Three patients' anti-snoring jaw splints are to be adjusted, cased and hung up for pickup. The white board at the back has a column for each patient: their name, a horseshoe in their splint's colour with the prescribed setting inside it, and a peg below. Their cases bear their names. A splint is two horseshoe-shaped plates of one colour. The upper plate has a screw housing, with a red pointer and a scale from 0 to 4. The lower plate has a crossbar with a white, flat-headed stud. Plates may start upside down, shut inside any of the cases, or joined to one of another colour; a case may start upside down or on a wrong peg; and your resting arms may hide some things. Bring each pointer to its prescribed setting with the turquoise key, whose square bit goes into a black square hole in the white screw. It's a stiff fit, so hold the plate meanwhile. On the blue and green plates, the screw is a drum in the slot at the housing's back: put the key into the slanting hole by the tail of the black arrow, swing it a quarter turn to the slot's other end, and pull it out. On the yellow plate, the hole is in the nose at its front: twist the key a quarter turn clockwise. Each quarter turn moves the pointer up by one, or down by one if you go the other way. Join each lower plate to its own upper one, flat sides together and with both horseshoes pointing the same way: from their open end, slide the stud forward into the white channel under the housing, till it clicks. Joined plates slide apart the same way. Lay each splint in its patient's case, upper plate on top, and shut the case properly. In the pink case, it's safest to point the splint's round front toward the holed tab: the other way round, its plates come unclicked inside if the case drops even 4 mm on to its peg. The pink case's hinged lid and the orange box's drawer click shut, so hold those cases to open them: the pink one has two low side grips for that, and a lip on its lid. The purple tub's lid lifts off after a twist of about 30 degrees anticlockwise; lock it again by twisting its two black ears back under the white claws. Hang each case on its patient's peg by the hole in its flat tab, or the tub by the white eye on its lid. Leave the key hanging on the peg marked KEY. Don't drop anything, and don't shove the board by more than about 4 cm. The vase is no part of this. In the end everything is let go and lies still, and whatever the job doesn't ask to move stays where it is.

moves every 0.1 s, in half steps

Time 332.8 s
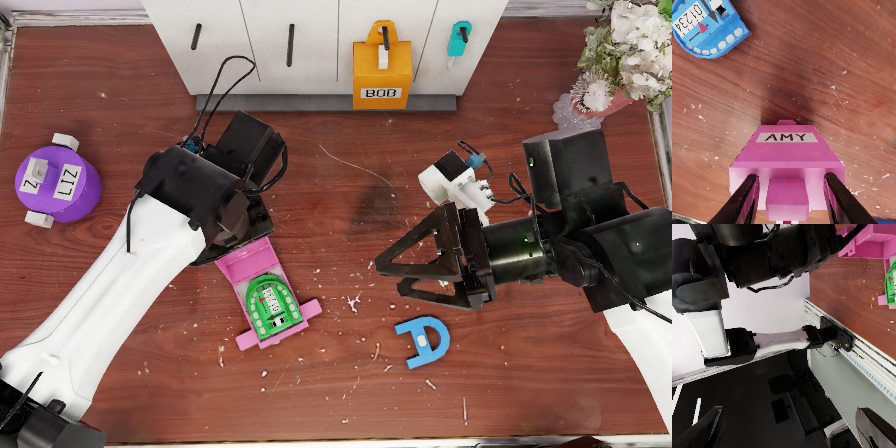C576 R516637270406530482533594488090 L467685290494599510589500545046

L493492502
L493492502
L494492500
L494492500
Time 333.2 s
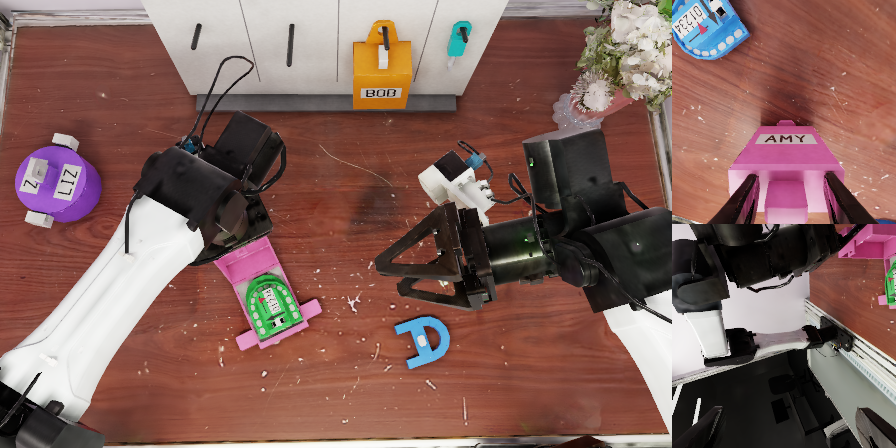C576 R516637270406530482533594488090 L466685291495599511589500545046

L494492500
L496492501503502503460
L496492499503500503460
L496492499501500502474
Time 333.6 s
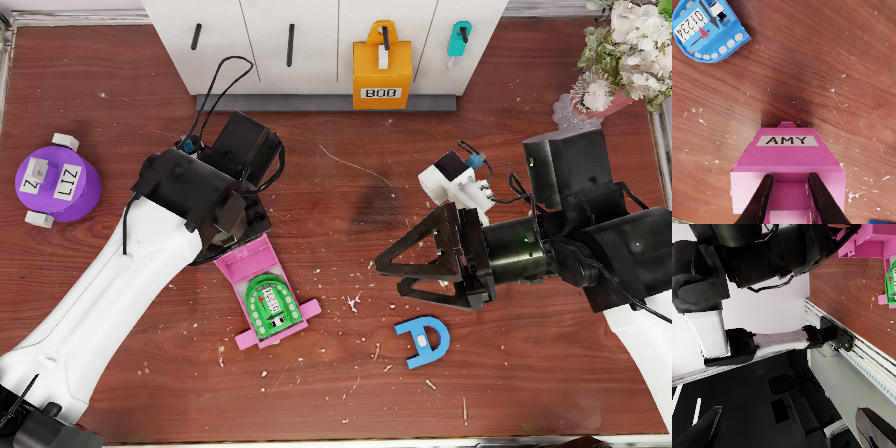C576 R516637270406530482533594488090 L466685291494599512589500545024

L499492498502500500477
L499492498502500500477
L499492498502500500477
L500494498
L502496499
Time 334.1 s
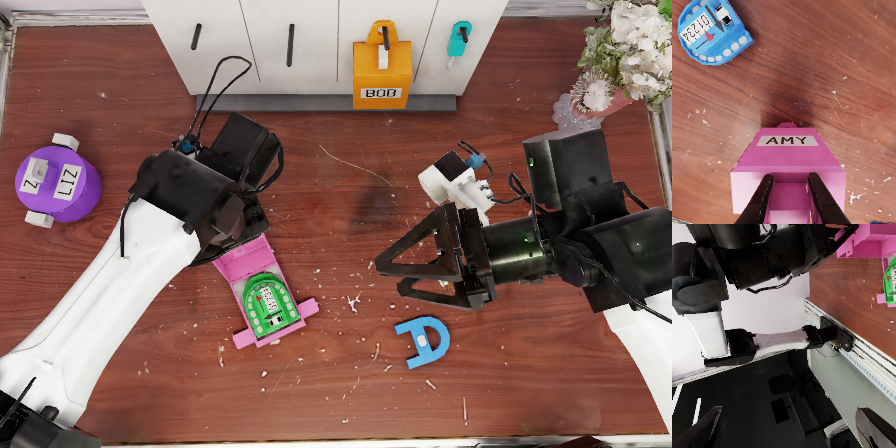C576 R516637270406530482533594488090 L465684291493599513589500545024

L502498499
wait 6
L502500499498500500509
hold
hold
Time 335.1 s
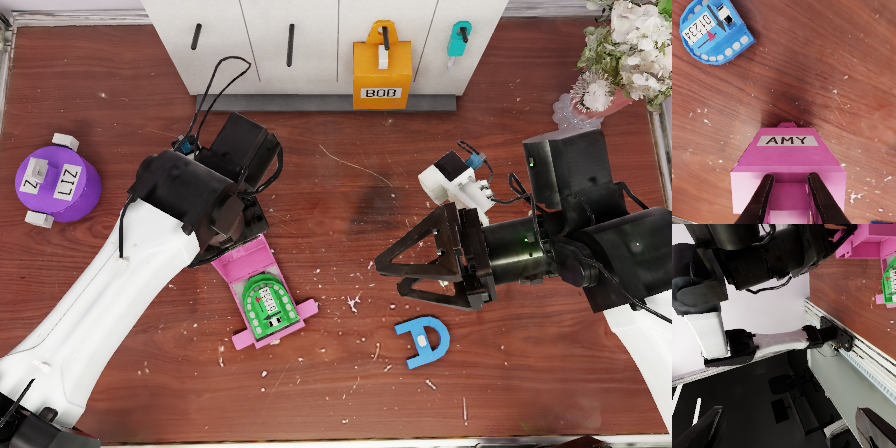C576 R516637270406530482533594488090 L465684291493599512589501545024

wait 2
L504500501
L504498499
L510494486506500501500
L513490474509500504500
L522488454515500506500
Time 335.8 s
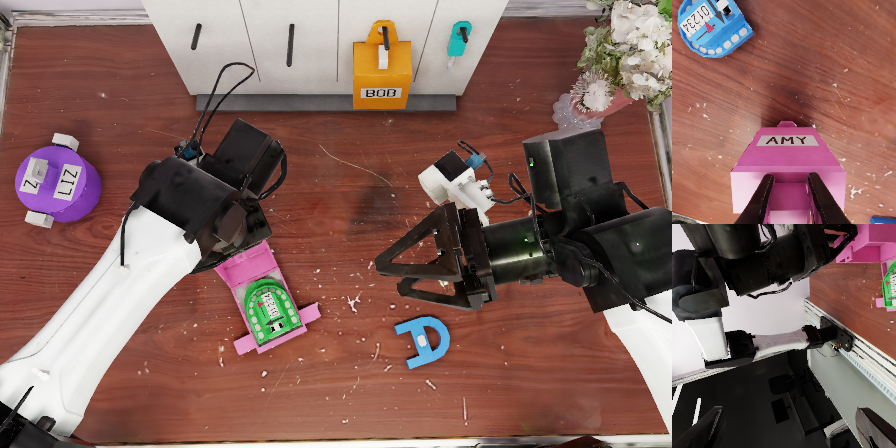C576 R516637270406530482533594488090 L466683289494599512590500544024

L525488444518498509500
L525494444522496510500
L524500448524494512500
L523510452526492513500
